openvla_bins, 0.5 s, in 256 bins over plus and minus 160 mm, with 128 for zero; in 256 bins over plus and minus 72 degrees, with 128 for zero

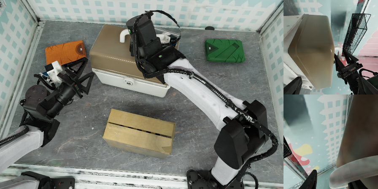R -15 -217 682, -19 -61 77, -11 79 61, 43. L -184 -87 671, 57 -75 34, 0 -42 -91, 90. Camera 807, 1 -39 -92

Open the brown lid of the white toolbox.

129 125 128 128 128 128 124 128 128 128 128 128 128 254
